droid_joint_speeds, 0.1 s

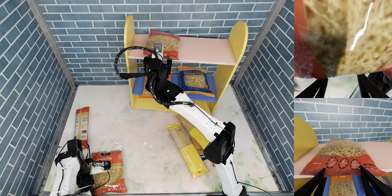R joints 45 125 132 -5 55 -2, 509 -2 421, 98 -19 -1, -19 -98 1, 70. L joints 19 59 28 -59 4 95, 120 332 25, 2 -7 -100, -97 -23 0, 65. Camera -114 59 882, 64 0 -77, -1 -100 -1

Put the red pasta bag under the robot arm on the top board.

[0.25, -0.54, -0.81, 0.26, 0.30, -0.01, 0.24, -0.73, 0.00, -0.01, 0.07, -0.01, -0.82, 0.30]
